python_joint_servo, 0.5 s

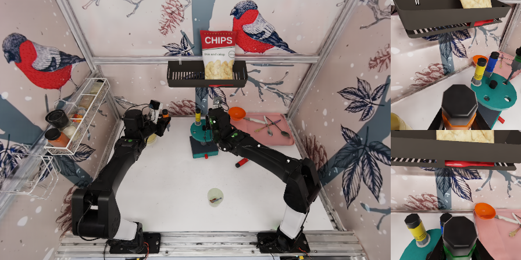R joints 42 104 90 -6 39 9, 472 -39 300, 96 0 -27, 1 -100 6, 26. L joints -5 82 65 1 29 8, 443 189 298, 80 -54 -26, -56 -83 0, 26. Camera -131 57 885, 65 0 -76, 0 -100 0
right.servo_j([0.731, 1.818, 1.575, -0.101, 0.678, 0.163])
right.gripper.move(0.026)
left.servo_j([-0.079, 1.434, 1.134, 0.018, 0.510, 0.143])
left.gripper.move(0.026)

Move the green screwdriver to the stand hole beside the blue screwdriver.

right.servo_j([0.730, 1.790, 1.577, -0.102, 0.658, 0.160])
right.gripper.move(0.000)
left.gripper.move(0.000)
